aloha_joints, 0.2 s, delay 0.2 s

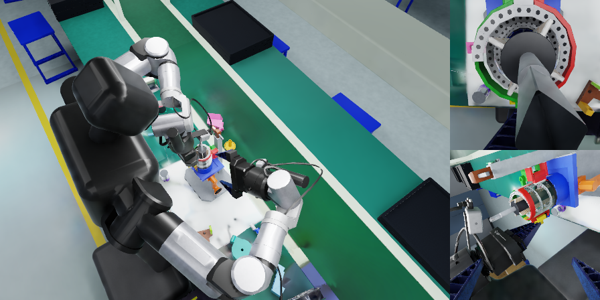R joints -43 -77 36 -103 -139 72 -64, 282 -119 337, -17 84 -52, -20 -55 -81, 103. L joints -95 37 -80 -128 80 84 -29, 224 14 229, 14 1 -99, 7 -100 0, 8. Camera 26 -536 1228, 29 45 -84, 83 -55 0
[-1.665, 0.644, -1.396, -2.229, 1.394, 1.470, -0.510, 0.07, -0.748, -1.339, 0.633, -1.800, -2.423, 1.261, -1.120, 0.99]

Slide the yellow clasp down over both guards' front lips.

[-1.659, 0.641, -1.403, -2.227, 1.383, 1.466, -0.511, 0.20, -0.748, -1.339, 0.633, -1.800, -2.423, 1.261, -1.120, 1.00]
